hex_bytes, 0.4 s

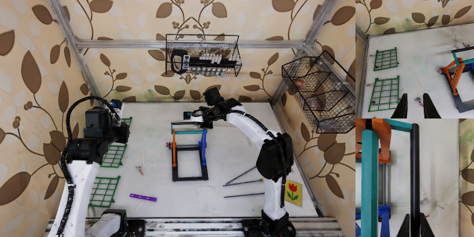R 89 724 567, -47 82 32, -2 -37 93, 13. L -213 577 430, 14 64 76, 98 0 -18, 20. Camera 898, 0 77 63, 100 0 0

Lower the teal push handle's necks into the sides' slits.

80C87582387A81784CE23800800800800800800C81
